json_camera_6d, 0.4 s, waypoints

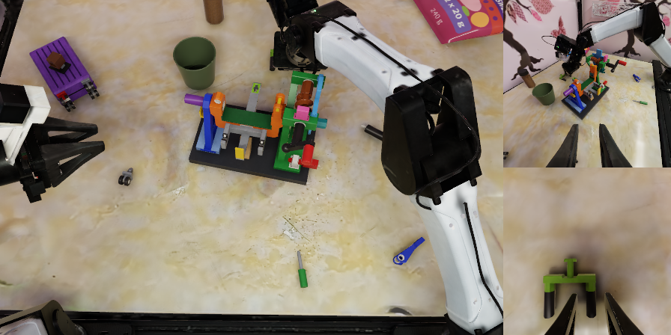R 95 -225 849, 4 -11 99, 100 5 -3, 34. L -213 -36 543, 85 -28 44, 46 81 -36, 25. Camera 712, -1 -41 -91
{"right": {"position": [0.095, -0.225, 0.849], "rotation": [0.048, -0.993, -0.112, 0.998, 0.052, -0.034], "gripper": 0.034}, "left": {"position": [-0.213, -0.036, 0.543], "rotation": [0.254, -0.513, -0.820, 0.459, 0.810, -0.364], "gripper": 0.025}}

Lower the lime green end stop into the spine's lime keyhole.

{"right": {"position": [0.095, -0.226, 0.858], "rotation": [0.054, -0.993, -0.109, 0.998, 0.058, -0.032], "gripper": 0.034}, "left": {"position": [-0.213, -0.037, 0.542], "rotation": [0.251, -0.512, -0.821, 0.457, 0.811, -0.366], "gripper": 0.025}}
